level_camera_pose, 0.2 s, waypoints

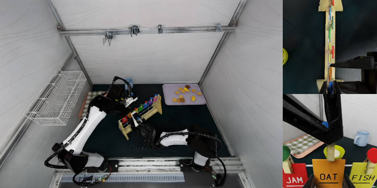R -83 697 380, -61 8 79, 79 0 61, 36. L -93 626 389, 40 85 34, 63 2 -78, 8. Camera 895, -2 77 64, 100 2 0
R479674345439508579579500561036 L477657347540585534563502422008

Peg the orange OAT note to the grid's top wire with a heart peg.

R479676345439509579579499561024 L477659348540585535563502422000
